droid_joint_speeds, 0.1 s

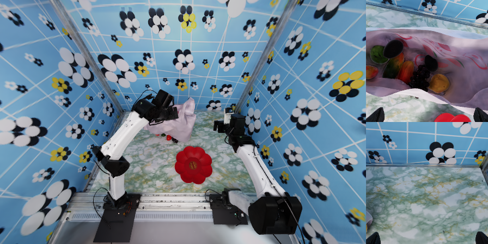R joints 1 71 59 -18 0 -1, 396 -304 254, 86 1 -50, 1 -100 0, 92. L joints -39 115 138 -74 -14 -42, 405 35 310, 60 -17 -78, 5 -97 25, 91. Camera -47 -53 799, 64 0 -77, 0 -100 0

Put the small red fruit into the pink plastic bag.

[0.00, 0.00, 0.00, 0.00, 0.00, 0.00, 0.00, -0.01, 0.02, 0.03, -0.01, -0.02, -0.02, 0.00]
